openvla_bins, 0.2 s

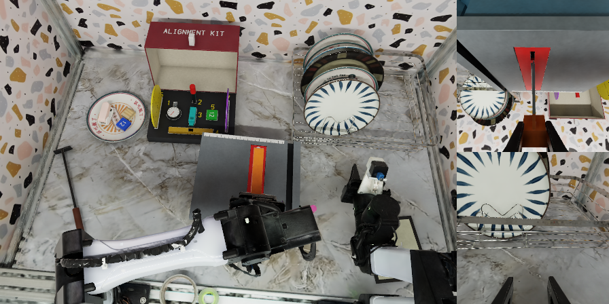R 349 47 864, 16 -76 63, 99 13 -10, 34. L 58 99 700, 8 -25 96, -99 -10 5, 22. Camera 887, 1 -43 -90

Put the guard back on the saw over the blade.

128 128 128 128 128 128 95 129 128 129 126 127 127 0
